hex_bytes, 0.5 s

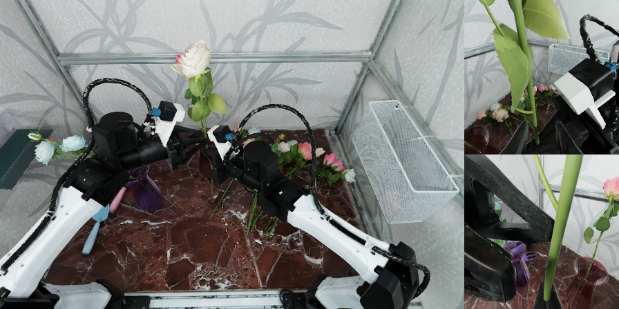R -73 512 428, -77 12 62, 63 1 78, 1. L -81 445 413, 88 14 46, 47 -5 -88, 30. Camera 882, 0 78 63, 100 0 0

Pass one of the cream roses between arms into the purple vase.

7F58008017F47F1805FFF7F97F789380C7F27FDFFF
